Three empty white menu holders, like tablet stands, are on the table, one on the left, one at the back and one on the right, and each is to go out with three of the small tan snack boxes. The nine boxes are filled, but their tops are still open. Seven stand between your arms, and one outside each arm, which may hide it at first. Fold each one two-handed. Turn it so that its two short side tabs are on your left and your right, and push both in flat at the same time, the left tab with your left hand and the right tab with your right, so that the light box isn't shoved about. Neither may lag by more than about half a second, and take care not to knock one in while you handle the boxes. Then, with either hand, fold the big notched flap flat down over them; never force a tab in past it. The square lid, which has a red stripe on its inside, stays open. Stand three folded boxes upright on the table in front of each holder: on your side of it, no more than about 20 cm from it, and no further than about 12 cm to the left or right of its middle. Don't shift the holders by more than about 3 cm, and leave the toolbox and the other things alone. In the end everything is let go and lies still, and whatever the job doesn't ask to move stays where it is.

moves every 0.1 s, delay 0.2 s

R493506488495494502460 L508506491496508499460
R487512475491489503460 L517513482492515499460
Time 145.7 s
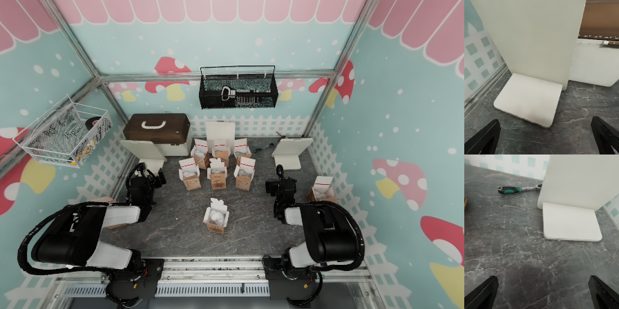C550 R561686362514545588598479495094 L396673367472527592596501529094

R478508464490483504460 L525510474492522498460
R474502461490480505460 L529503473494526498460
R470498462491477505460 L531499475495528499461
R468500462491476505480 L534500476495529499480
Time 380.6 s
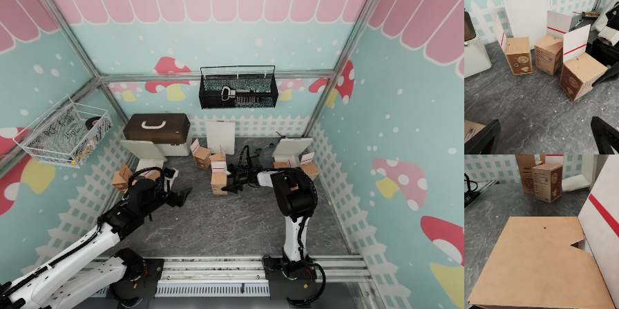C550 R486684355406535497500508600069 L445656338545548576586500449093

R498477500507498503504
R498478500507498503500
R499480499506498503490
R499487499505498503490
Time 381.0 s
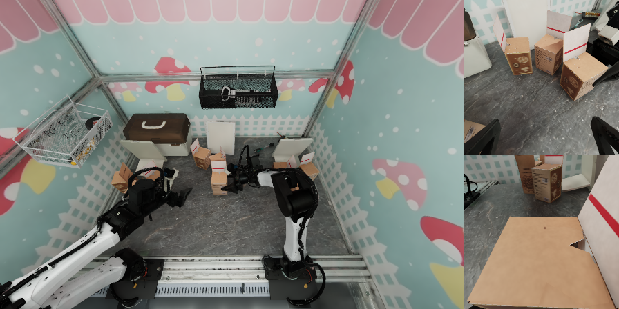C550 R486683355406535498501508600069 L445656338545548576586500449093

R499494499503498502504
R499499499
R499499499501499501490
hold
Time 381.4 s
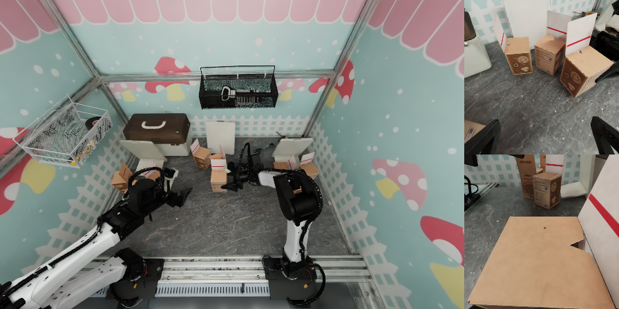C550 R486679355406534499500503600069 L445656338545548576586500449093

R499500500500499501504
hold
R500501500500500500490
hold
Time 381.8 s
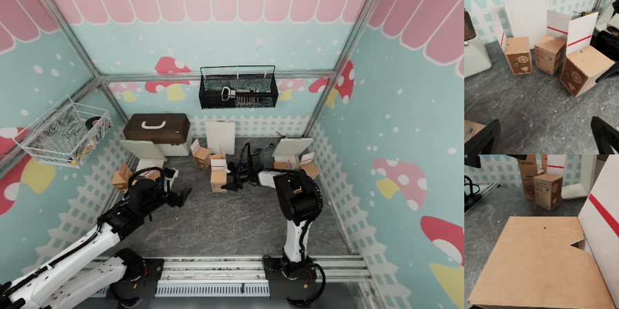C550 R486678355406533498499503600069 L445656338544548576586500449093

R500502501500500500504
hold
R510503506501506499490
R520504511502513499490
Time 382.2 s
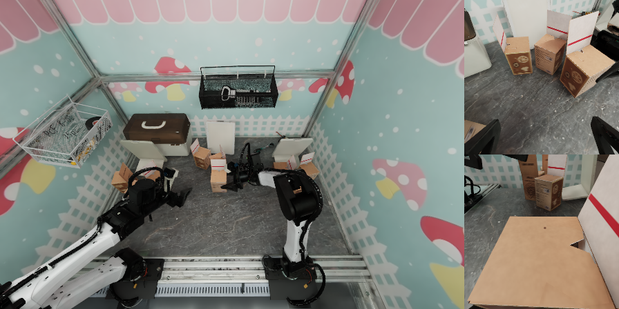C550 R485678355405532498499502600069 L445656338544548576586500449093

R531504514501520499490
R540501518500526498490
R542493526502529499490
R542490530503530499490
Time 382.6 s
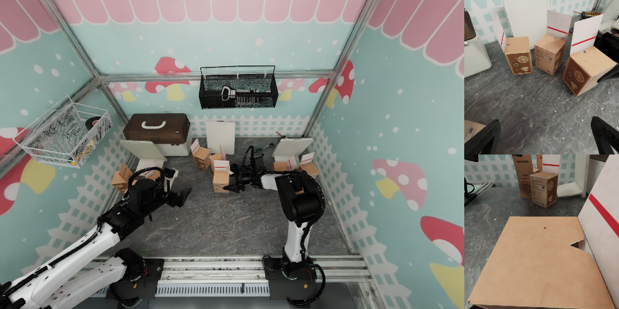C550 R490680355406532506507502600069 L445656338544548576586500449093

R540491533503531499490
R540494535501532499490
R538497538501533499490
R537498541500534500490
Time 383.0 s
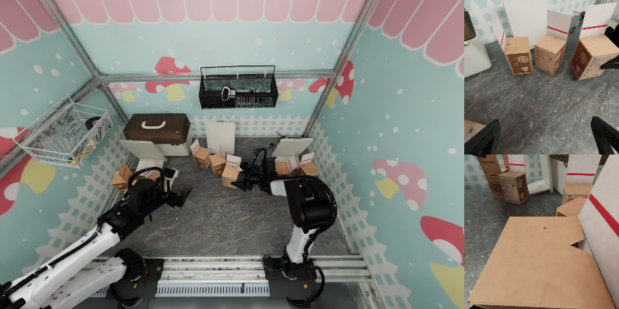C550 R502679362410533530532500595069 L445656338544548576586500449093

R531493546502533501490
R525489551504532502490
R517492554504528502490
R510495557502525502490
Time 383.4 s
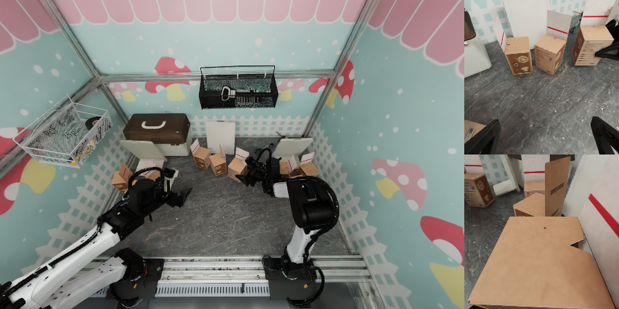C550 R510678371422533552555500583069 L445656338544548576586500449093

R501501553501521501490
R495504547500517501490
R493507539500513501490
R493509534499511501490
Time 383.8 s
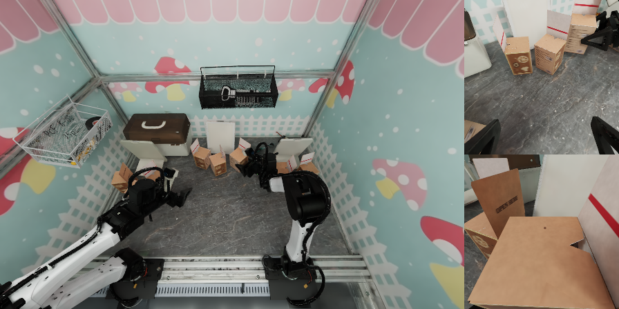C550 R510676386432531566569498572069 L445656338544548576586500449093

R498511523500509501490
R502513515501508501490
R506519507500507500490
R508522505500507500490
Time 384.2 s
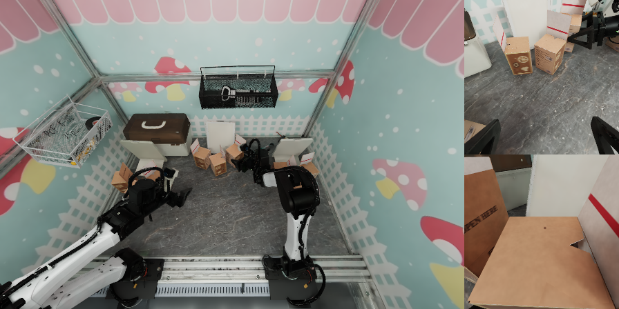C550 R505678394434531568572499570069 L445656338544548576586500449093

R508523503499507500490
R508524501499507500490
R508522501499506500490
R508518502499506500490
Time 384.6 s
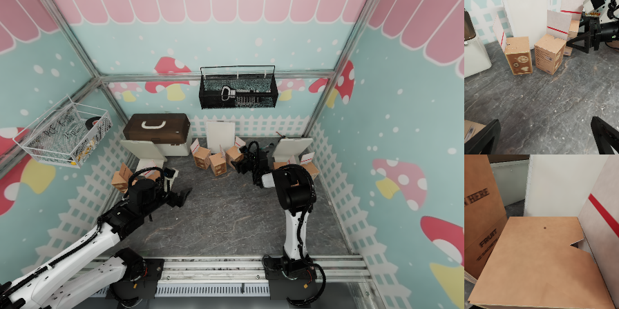C550 R505683394435532569572499569069 L445656338544548576586500449093

R508515502499506500525
R508517501498506500525
R509514499497506500517
R510513497495505499500
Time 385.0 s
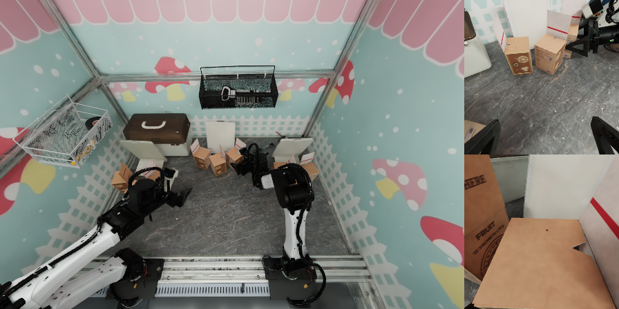C550 R505685394435531569572499569084 L445656338544548576586500449093

R517510488494505499500
R524505480493504499500
R529498473493504498500
R533489476495506498500
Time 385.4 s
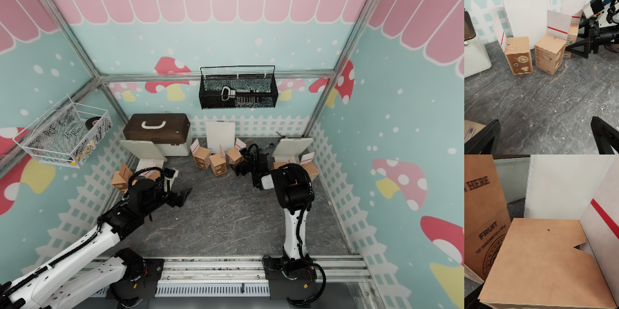C550 R505685392434532568572499569092 L445656338544548576586500449093

R533485479495509496500
R530489479493511495500
R526490478491512494500
R526491478490514494500
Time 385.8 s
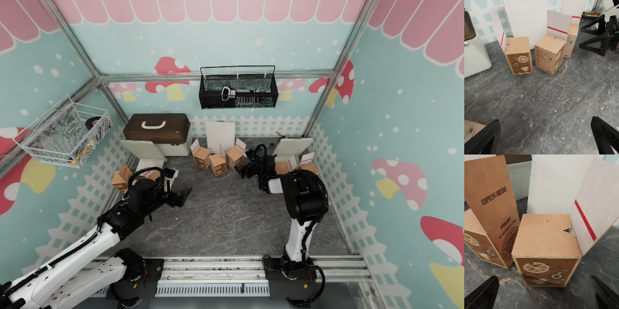C550 R512678384436533569573501568092 L445656338544548576586500449093

R521484478492512495500
R516476477494510497500
R512489484494508498500
R512505490493507498500
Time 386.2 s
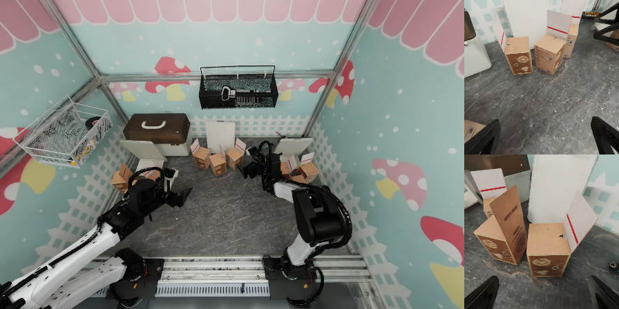C550 R515666378440535572577500564092 L445656338544548576586500449093

R511522496490507497500
R511526498490507497500
R510522499492507498500
R510519500494507498500
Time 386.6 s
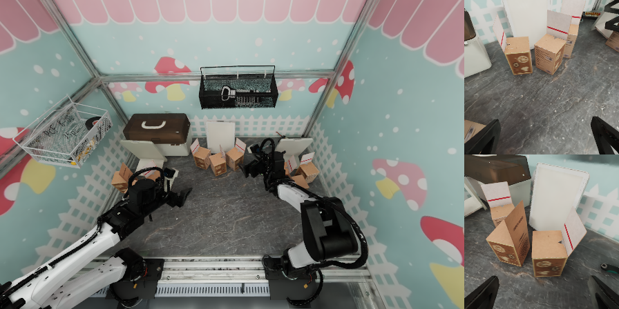C550 R516660375441535572577500564092 L445656338544548576586500449093

R508516500495506498500
R506513500496504499500
R503507501498502500500
R501505500
